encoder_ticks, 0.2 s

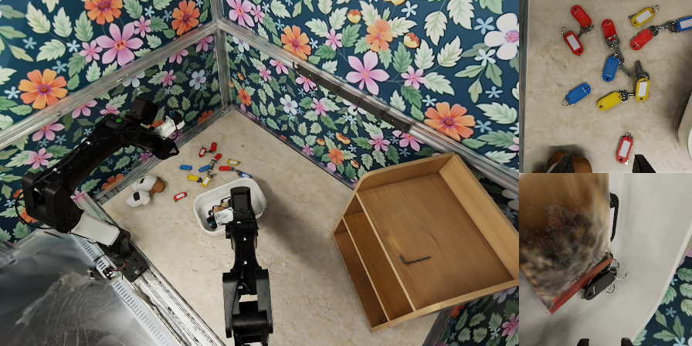R joints 48 123 86 -5 1 -106, 387 121 78, 49 54 -69, 25 67 70, 22. L joints 17 79 74 -56 9 15, 327 381 213, 50 0 -87, 0 -100 0, 35. Camera 60 -259 1010, 41 37 -83, 67 -74 0
2595,3452,3032,1986,2055,845,22,2245,2942,2885,1412,2152,2220,35

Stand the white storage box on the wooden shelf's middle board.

2594,3392,2986,1964,2053,845,23,2245,2942,2885,1412,2152,2220,35
